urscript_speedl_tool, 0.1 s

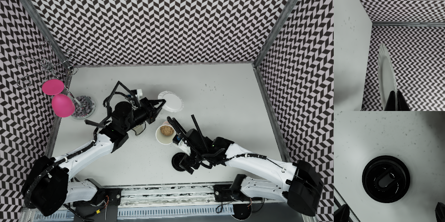R 90 849 235, -34 93 15, 53 6 84, 93. L -18 672 409, 78 11 61, 8 -99 7, 3. Camera 927, 0 88 48, 100 0 0

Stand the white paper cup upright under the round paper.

speedl(in_tool([0.020, 0.020, -0.033, 0.23, -0.09, 0.11]), a=5) # right
rq_move(0) # right
speedl(in_tool([0.003, -0.004, -0.005, 0.01, 0.05, -0.01]), a=5) # left
rq_move(255) # left
